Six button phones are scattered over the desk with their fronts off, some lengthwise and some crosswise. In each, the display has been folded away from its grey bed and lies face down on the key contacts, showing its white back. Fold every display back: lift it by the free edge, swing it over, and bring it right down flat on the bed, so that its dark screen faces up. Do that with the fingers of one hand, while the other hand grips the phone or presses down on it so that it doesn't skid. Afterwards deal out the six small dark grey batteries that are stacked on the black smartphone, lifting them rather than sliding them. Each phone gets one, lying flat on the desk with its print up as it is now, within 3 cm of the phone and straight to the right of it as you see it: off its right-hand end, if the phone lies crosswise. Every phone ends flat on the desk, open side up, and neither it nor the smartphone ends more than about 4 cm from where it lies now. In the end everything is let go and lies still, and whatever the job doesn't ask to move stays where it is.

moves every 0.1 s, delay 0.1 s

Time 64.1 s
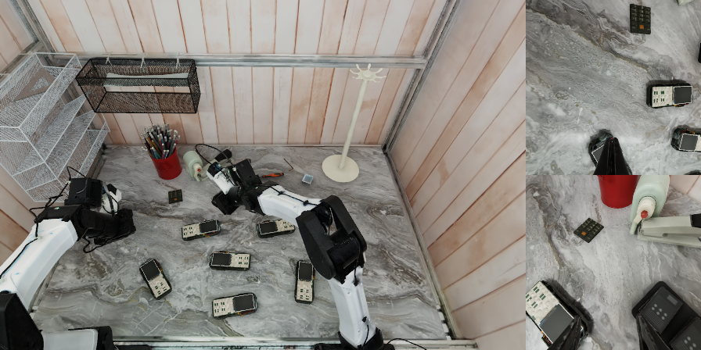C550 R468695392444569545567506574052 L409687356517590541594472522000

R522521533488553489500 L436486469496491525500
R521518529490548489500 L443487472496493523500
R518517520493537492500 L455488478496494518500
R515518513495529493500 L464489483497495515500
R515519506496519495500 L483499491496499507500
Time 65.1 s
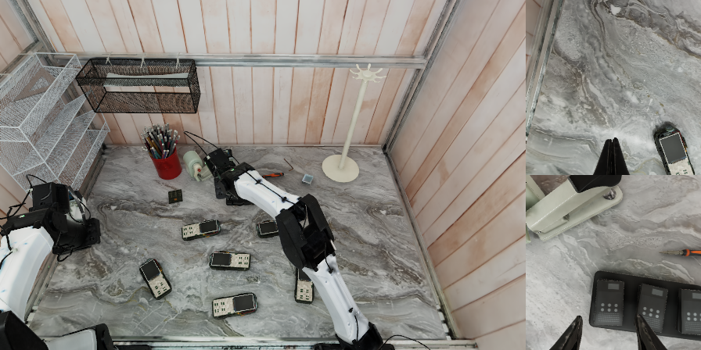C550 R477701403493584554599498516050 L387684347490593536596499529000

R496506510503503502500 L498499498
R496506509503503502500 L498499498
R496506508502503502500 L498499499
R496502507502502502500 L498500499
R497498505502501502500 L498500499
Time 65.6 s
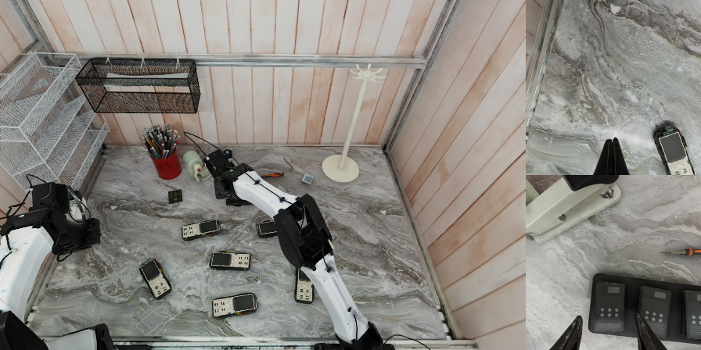C550 R477703404494584555599498514050 L387683347490593535596499529000

R498495504
R499495502
R499496501
R500497500
R500497500
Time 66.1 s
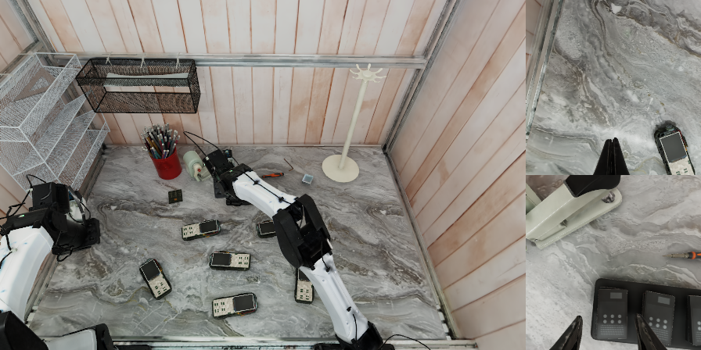C550 R476703406493583556599499513050 L387683347489593535596500530000

R500497500
R500497500
R500497500
R500498500
R500498500
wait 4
R501493500504500503500
R502488502508501506500
R502503501505501503500
R500516503501500500500
R498518504499500499500
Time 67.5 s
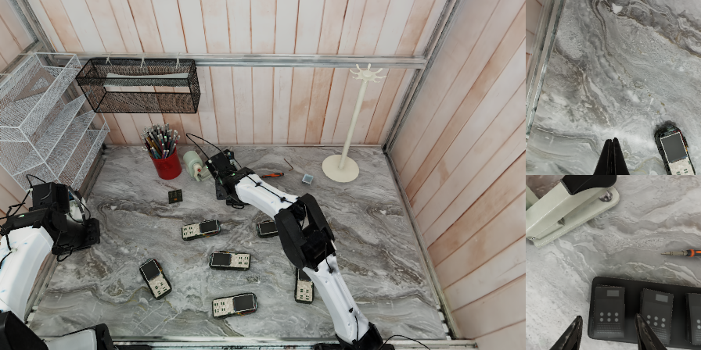C550 R477703405492581558599501513050 L387683347489593535595500530000

R500523501497500498500
R500524500497500497500
R501523499497500497500
R500519499497500498500
R501516499498500498500
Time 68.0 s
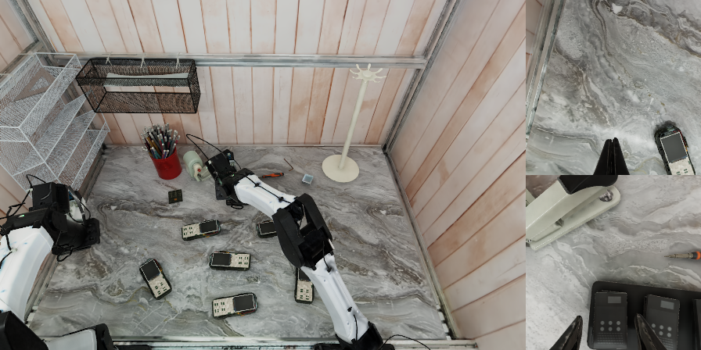C550 R476706406492581558599501512050 L387683347489593535595500530000

R501514498
R501515498498500498500
R501515498498500498500
R501515498498500498500
R501514498
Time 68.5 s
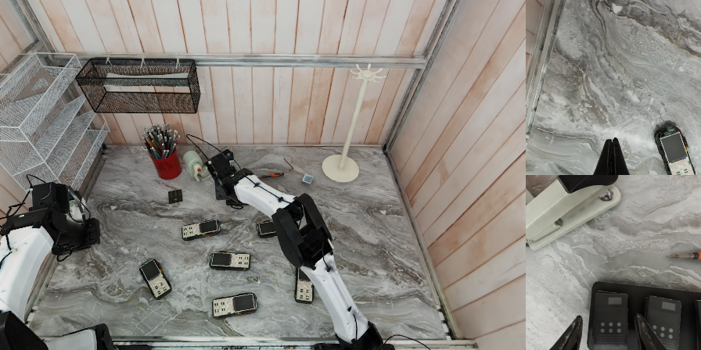C550 R476707406492581558599500512050 L387683347489593535595500530000

R501510498
R501505499
hold
hold
R500502499
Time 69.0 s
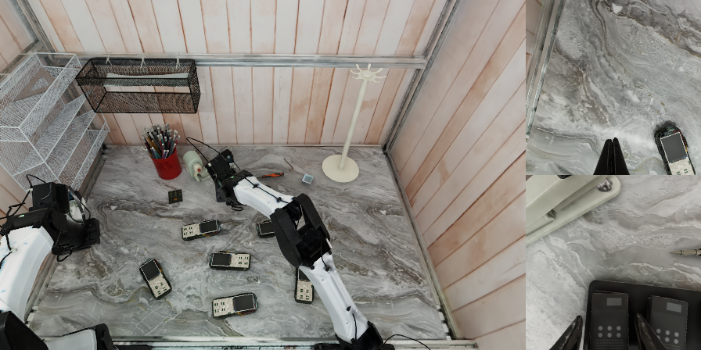C550 R476709406493582557599499512050 L387683347489593535595500530000

R501502499
R501502499
R501502499
hold
hold
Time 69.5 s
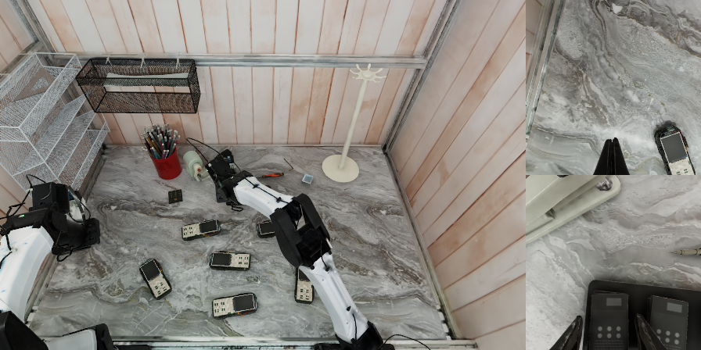C550 R477710406494582557599499512050 L387683347489593535595500530000

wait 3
R500501500
R500501500500500500480
R500501500500500500480
R500501500500500500489
hold
hold
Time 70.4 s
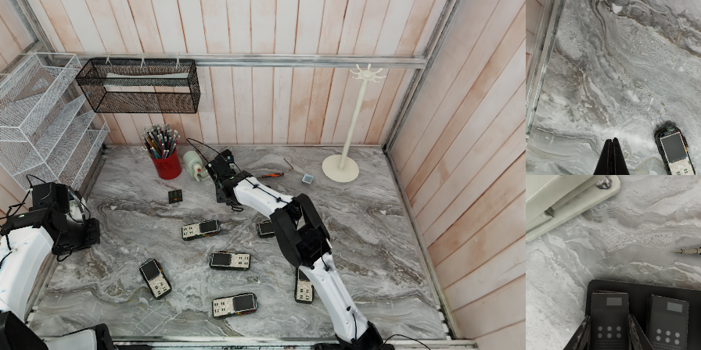C550 R477710406494582557599499512034 L387683347489593535595500530000

hold
R500500500500500500506
R500500500
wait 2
R499484501502500502500
R498467502504500504500
R495460498505499504500
R491453494505498504500
R494452485505497505500
R496456476506497505500
R497464457505495505500
R495469449506494506500
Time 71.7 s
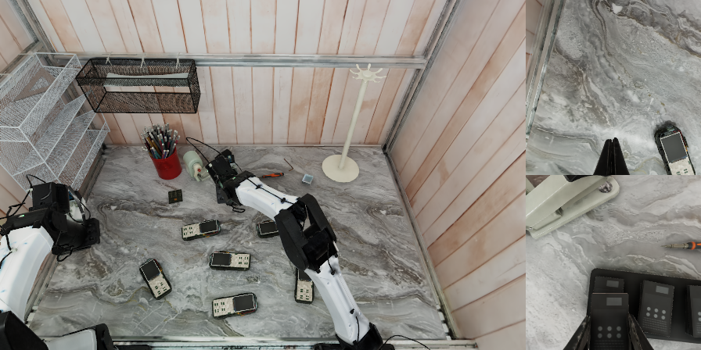C550 R478705400492582557599500514034 L387683347489593535595500530000

R493475444507494507500
R491478446508494508500
R490483458508496509500
R491488470508497509500
R492502486505499506500
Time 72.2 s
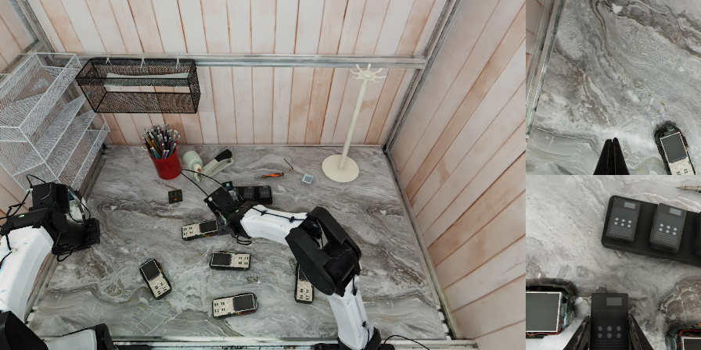C550 R479707375487582556597499524034 L387683347489593535595500530000

R494514494502501503500
R491509502501501502500
R489508503500501500500
R488506501
R485499501500500500500
